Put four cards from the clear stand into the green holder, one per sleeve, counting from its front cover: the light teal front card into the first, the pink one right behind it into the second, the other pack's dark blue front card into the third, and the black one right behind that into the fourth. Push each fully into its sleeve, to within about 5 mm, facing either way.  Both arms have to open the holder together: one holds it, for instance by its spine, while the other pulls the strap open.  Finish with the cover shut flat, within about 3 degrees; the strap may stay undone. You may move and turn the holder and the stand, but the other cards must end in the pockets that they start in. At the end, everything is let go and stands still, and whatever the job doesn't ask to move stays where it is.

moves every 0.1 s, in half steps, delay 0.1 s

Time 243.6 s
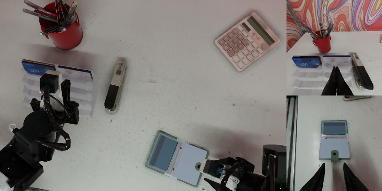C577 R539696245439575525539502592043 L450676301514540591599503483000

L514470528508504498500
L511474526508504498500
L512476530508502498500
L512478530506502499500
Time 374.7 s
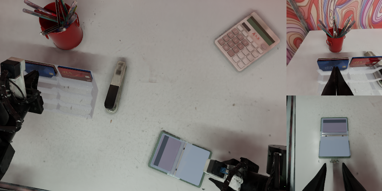C577 R542697245441577523540503592037 L429677307517544588598501480000

L497476527518494497500
L498472523518496497500
L499466518518496497500
L499468518518496497500
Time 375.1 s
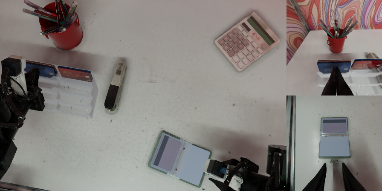C577 R542697245441577523540503592037 L429678308517544588598501481000

L499468516518496497500
L499468516518496497500
L499472515516496497500
L498478511512498498500
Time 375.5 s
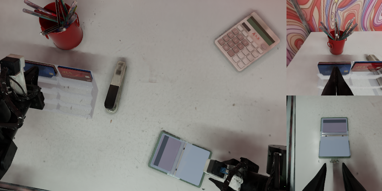C577 R542697245441577523540503592037 L429677309516541590598501482000

L499484506508498498500
L499490504
L500494502
L500498500
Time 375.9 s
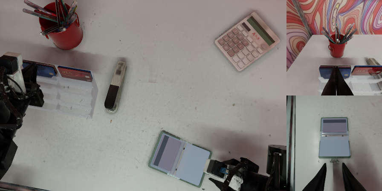C577 R542697245441577523540503592037 L429674311515537592599501483000

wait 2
L501502506
L502504512
L503504516
L503500514
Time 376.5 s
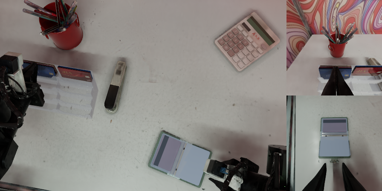C577 R542697245441577523540503592037 L429676311515538591599501483000

L503492514
L502490512506502501500
L502494510506500501500
L502494508
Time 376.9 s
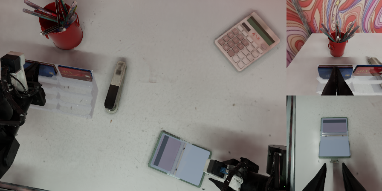C577 R542697245441577523540503592037 L429677312515539591599501483000

L501494506
L501496504
hold
hold
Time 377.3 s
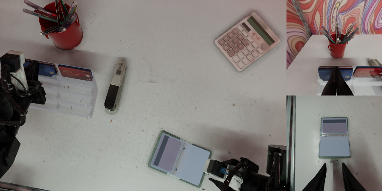C577 R542697245441577523540503592037 L429676313515536592599501483000

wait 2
L500498498
L499496496
L499490496
L500484498
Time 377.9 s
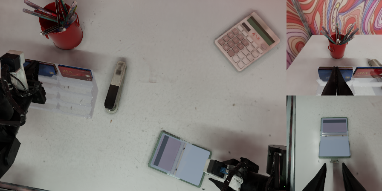C577 R542697245441577523540503592037 L429676313515536592599501483000

L500488500
L501494504
hold
hold
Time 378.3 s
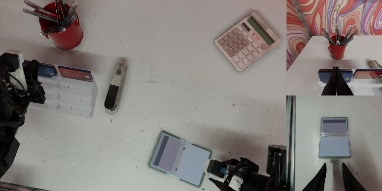C577 R542697245441577523540503592037 L429675313515535592599501483000

hold
hold
hold
hold
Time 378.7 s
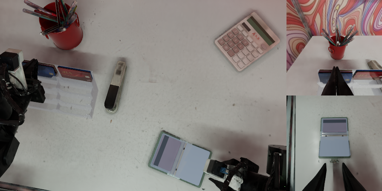C577 R542697245441577523540503592037 L429674313515536592599501483000

hold
hold
hold
hold
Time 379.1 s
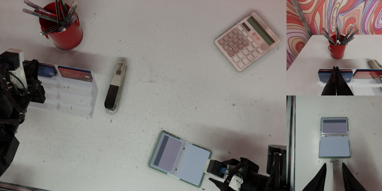C577 R542697245441577523540503592037 L429675313515537592599501483000

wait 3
L500498502
L500500502
L500504502
L500506502
L500510502
L500506502
L500504500
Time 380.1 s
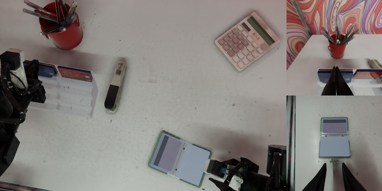C577 R542697245441577523540503592037 L429676313515537591599501483000

L500504498
L500504498
L500504498
L500506498
L499508496
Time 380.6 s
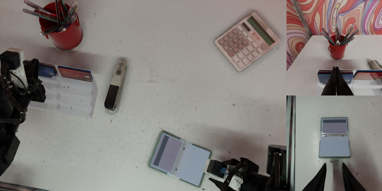C577 R542697245441577523540503592037 L429675314515536592599501483000

L499508496
L499506496
L500504498
L500504498
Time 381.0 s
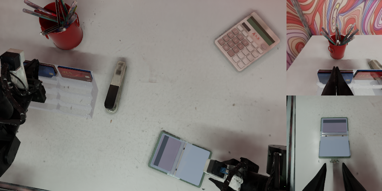C577 R542697245441577523540503592037 L429676313515536592599501483000

L500504498
L500504498
L500504498
L500504498
L500504498
L500504498
L500504498
L500504498
L500504498
L500504498
L500504498
L500504498
hold
L500504498
hold
hold
hold
L500502498
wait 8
L499502496
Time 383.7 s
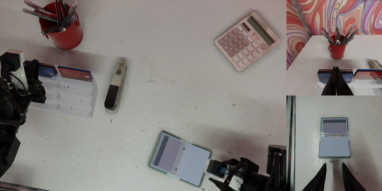C577 R542697245441577523540503592037 L429676313515536592599501483000

L498502492
L498500488
L497500486
L498502492
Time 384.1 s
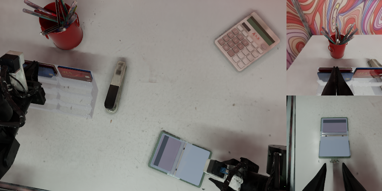C577 R542697245441577523540503592037 L429676312515536592599501483000

L499502496
hold
hold
L500502500504502499500
L500502502508502498500
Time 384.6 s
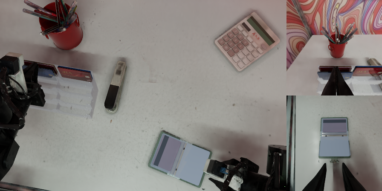C577 R542697245441577523540503592037 L429676311515536592599501483000

L500502502512502498500
L503500504512502498500
L503500504512502498500
L501500504514502497500
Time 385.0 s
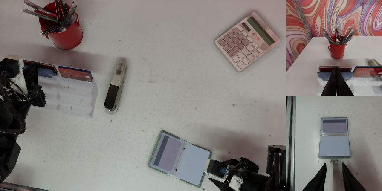C577 R542697245441577523540503592037 L429676311515531594599502483000

L501500504514502497500
L503500504514502497500
L502500502513502495500
L502498502513502495500
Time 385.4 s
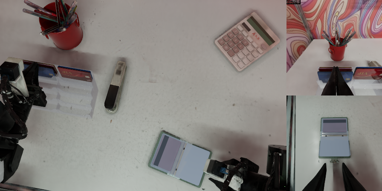C577 R542697245441577523540503592037 L429676312516524596599502483000

L502498502509502496500
L502498502506502497500
hold
hold
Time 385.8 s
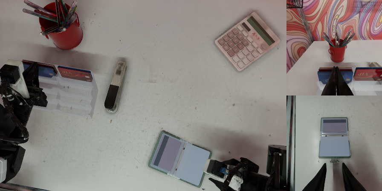C577 R542697245441577523540503592037 L429676312516521597599502483000

hold
hold
hold
hold
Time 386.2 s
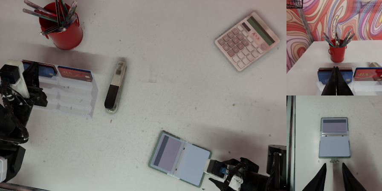C577 R542697245441577523540503592037 L429676312516520597599502483000

hold
hold
hold
L499492504
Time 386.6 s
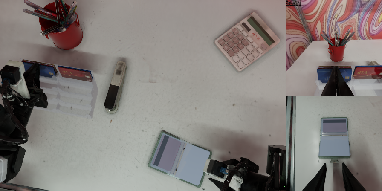C577 R542697245441577523540503592037 L429677311517521596598502482000

L499488504
L499488504
L499484504
L499480506
L500478510
L499476516
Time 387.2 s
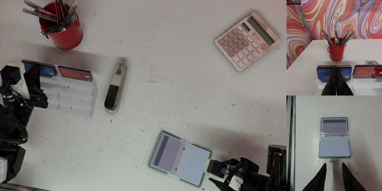C577 R542697245441577523540503592037 L429677311517522596598501482000

L499480516506498499500
L501482514506498499500
L500488510
L500486508
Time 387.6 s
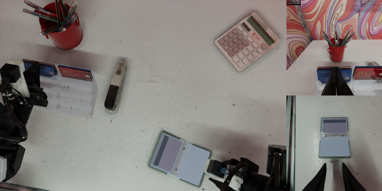C577 R542697245441577523540503592037 L430677312517522596598501482000

L500484508506498501500
L500482508506498501500
L500482510506498501500
L498482509506498501500
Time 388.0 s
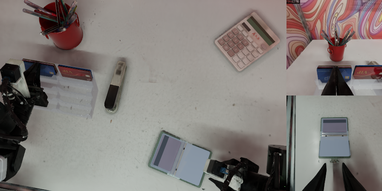C577 R542697245441577523540503592037 L430677312517522596598501482000

L497484507506498501500
L499490504
L498492502
L498494502
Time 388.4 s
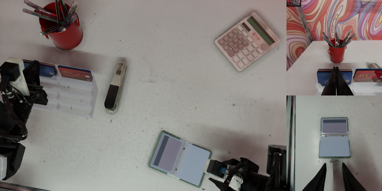C577 R542697245441577523540503592037 L429676313517521596598501483000

L498496500
hold
hold
hold
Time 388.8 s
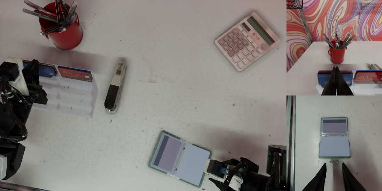C577 R542697245441577523540503592037 L429675313517520597599501483000

L500504500
L500508500
L502510500
L502510498
